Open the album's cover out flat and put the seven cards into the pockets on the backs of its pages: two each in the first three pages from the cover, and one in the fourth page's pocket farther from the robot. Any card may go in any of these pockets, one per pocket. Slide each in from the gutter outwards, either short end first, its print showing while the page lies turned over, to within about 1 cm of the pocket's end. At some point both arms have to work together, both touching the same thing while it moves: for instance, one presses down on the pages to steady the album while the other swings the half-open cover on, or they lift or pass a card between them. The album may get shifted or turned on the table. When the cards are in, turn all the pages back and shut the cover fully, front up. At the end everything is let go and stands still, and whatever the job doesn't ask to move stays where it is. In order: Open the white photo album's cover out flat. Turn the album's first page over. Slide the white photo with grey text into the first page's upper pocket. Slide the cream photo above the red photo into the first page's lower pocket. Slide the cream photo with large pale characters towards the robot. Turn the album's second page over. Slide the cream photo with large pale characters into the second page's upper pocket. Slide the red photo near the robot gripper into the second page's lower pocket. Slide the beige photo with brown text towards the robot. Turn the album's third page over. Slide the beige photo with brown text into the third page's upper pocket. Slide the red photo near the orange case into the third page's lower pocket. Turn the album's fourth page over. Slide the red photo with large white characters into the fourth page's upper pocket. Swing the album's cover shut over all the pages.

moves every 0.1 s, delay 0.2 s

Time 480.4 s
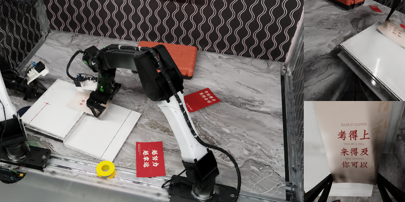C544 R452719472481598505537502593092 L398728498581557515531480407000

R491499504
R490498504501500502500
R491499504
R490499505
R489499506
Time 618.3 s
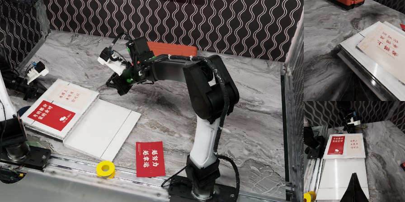C544 R460688468426560531540502592000 L398728498581557515531480407000

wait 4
R504505498500500498500
R508510496499500497500
R516520493498500494500
R524530489496500491500
R531540484495500488500
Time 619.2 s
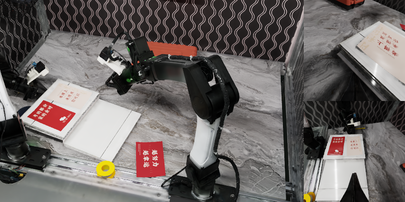C544 R460688468426559531540501592000 L398728498581557515531480407000

R536543482494500487500
R534538482495500488500
R534536482496499488500
R534535482496499487500
R535536481496499487500
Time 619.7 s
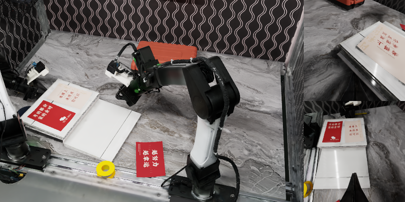C544 R470702464434570527540503591000 L398728498581557515531480407000

R536538480495499487500
R537539479495499487500
R534537480495499487500
R529535482496498489500
R523532484496498491500
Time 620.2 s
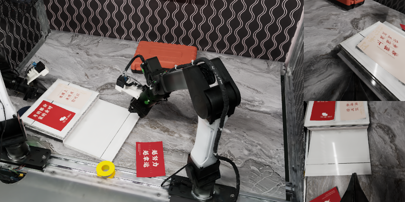C544 R481714460444579524541502591000 L398728498581557515531480407000

R519531486496498493500
R515527488497499494500
R510524491497499495500
R507520493498499496500
R505519494498499497500
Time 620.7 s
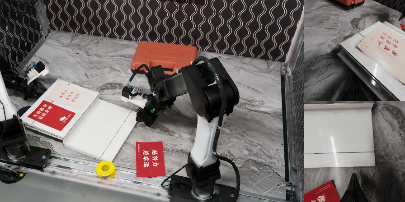C544 R485722458449583522540501591000 L398728498581557515531480407000

R505517492498499498500
R504516492498499498500
R502516492497499498500
R500516493497499497500
R502514492497499497500
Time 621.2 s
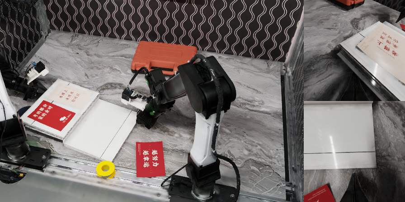C544 R485725459449583523541500591000 L398728498581557515531480407000

R502510491497499498500
R503507492
R504507492497500498500
R504508491497500498500
R504508491497500498500
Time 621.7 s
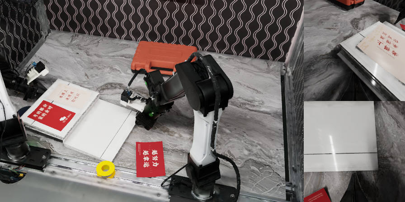C544 R484727459450583522540500592000 L398728498581557515531480407000

R504508491497500498500
R504507492497500498500
R503505493
R502503496
R502502496
R501501498
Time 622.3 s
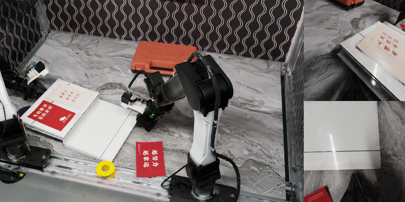C544 R485728458451584521540501592000 L398728498581557515531480407000

hold
hold
hold
hold
R500501500
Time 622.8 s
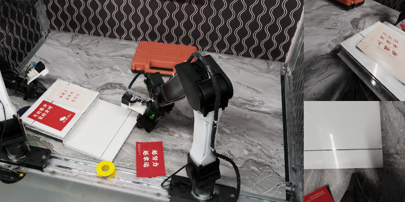C544 R485729457451585520540502592000 L398728498581557515531480407000

R500502500
R500502501
R499503501
R499503502
R499503502
R498502503
R498502503
R498502503
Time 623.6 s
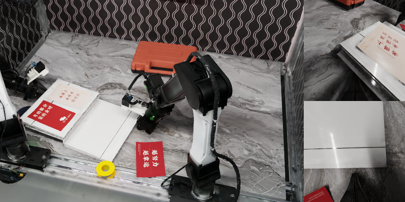C544 R485730456452586519540502592000 L398728498581557515531480407000

R499503503
R499504502
R500505501
R500506500
R501507499
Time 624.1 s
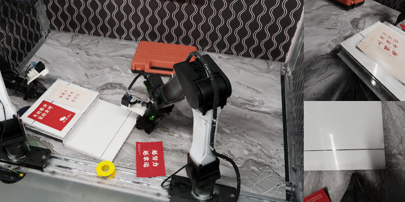C544 R485730457451585520540501592000 L398728498581557515531480407000

R501508499
R500500500500500500500
R500500500
hold
hold
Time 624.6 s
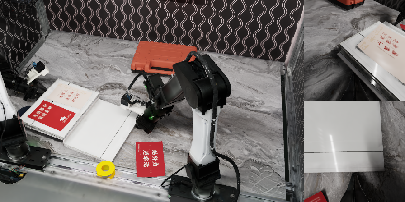C544 R484730458450584521540500592000 L398728498581557515531480407000

hold
R500500499498500498500
R499500499
R498500500
R497500501
R497500503
R496500503
R496500504
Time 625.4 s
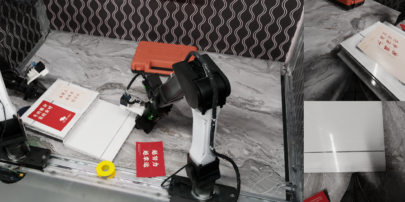C544 R484730457451585520540501592000 L398728498581557515531480407000

R497500503
R497500503
R498500503
R498500503
R498500502
R499500502
